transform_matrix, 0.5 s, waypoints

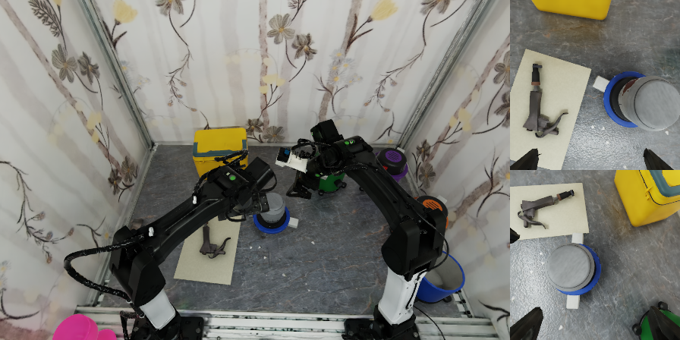R 384 -62 235, 20 55 -81, 97 -24 7, 98. L 298 92 208, 36 0 -93, 19 -98 7, 98. Camera -133 39 920, 63 2 -77, 2 -100 -1
right matrix: 0.152 0.969 0.196 0.384 0.801 -0.237 0.549 -0.062 0.578 0.073 -0.813 0.235; gripper: 0.098
left matrix: 0.912 0.192 0.363 0.298 0.205 -0.979 0.003 0.092 0.356 0.072 -0.932 0.208; gripper: 0.098

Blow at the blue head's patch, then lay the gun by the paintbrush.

right matrix: 0.004 1.000 0.002 0.362 0.812 -0.004 0.583 -0.020 0.583 0.000 -0.812 0.186; gripper: 0.099
left matrix: 0.946 -0.238 0.220 0.240 -0.126 -0.894 -0.429 0.185 0.299 0.379 -0.876 0.212; gripper: 0.099
